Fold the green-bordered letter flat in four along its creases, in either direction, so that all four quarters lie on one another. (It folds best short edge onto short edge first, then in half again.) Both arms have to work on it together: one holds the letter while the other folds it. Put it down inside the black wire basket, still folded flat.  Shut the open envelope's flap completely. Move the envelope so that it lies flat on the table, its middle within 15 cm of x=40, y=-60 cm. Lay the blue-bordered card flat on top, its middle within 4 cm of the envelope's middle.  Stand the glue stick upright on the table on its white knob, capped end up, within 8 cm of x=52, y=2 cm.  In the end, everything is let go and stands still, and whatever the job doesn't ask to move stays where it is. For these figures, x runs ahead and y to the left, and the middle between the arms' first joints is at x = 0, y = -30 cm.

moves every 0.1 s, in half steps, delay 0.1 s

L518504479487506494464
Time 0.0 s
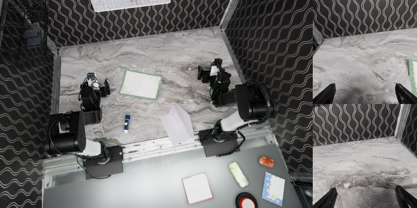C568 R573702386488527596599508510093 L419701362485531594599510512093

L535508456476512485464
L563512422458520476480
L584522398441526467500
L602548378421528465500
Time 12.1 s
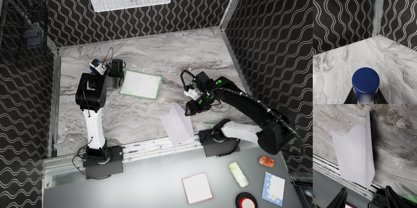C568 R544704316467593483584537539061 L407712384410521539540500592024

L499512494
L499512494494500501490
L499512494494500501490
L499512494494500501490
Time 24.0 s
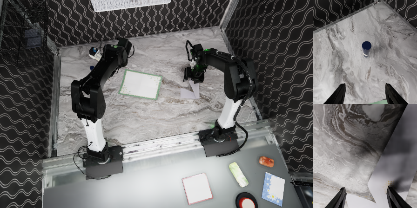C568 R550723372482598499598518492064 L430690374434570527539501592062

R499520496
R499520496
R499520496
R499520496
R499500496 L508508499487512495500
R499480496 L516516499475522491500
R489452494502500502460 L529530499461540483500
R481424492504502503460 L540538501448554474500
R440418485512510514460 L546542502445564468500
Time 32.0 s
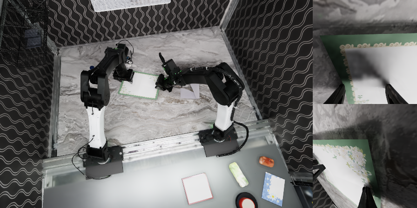C568 R500725364442581512576559471000 L455723373505600497598494480062

R513526486493500493500 L547420490502500490500
R513526486493500493500 L515430497501502484460
R513526486493500493500 L483438503500502476460
R511526486493500493500 L475448505496502455460
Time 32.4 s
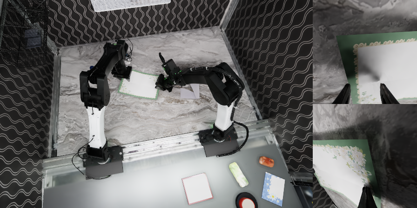C568 R500725364442581512576559471000 L452717373504600496598495482023

R511526486493500493500 L474460507494506442477
R513526486493500493500 L459482515495506440488
R513526486493500493500 L446506515495504440500
R513526486493500493500 L473520505496506444500
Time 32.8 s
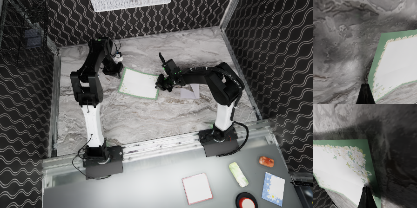C568 R500725364442581512576559471000 L442717375529595491594470485000

R513526486493500493500 L504522503497508449500
R511526486493500493500 L528508503505508462500
R513526486493500493500 L539496509509508473500
R513526486493500493500 L531482510511504482500
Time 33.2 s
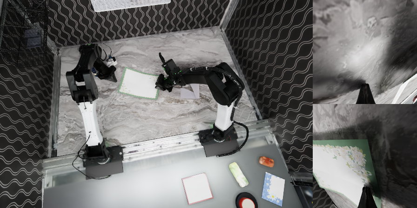C568 R500725364442580512576559471000 L440724374544588486588454486000

R513526486493500493500 L524480511510504488500
R513526486493500493500 L521482508510502490500
R513526486493500493500 L519480508510502492500
R513526486493500493500 L519480508508502491500
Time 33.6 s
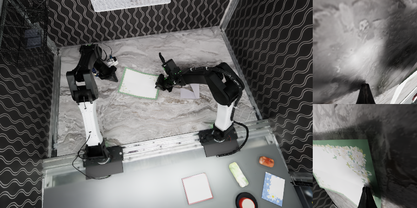C568 R500725364442580512576559471000 L441725374546588486587452485000

R513526486493500493500 L517478509510502492500
R513526486493500493500 L515478509509502494500
R513526486493500493500 L509480508507500495500
R513526486493500493500 L505478507507500497500
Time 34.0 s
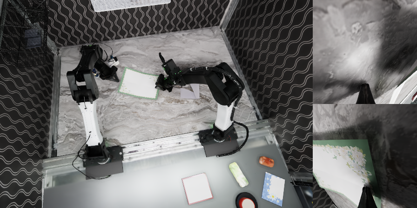C568 R500725364442580512576559471000 L443725374549586487585450484000

R513526486493500493500 L501478506
R513526486493500493500 L499480506
R513526486493500493500 L497486504
R513526486493500493500 L498494502
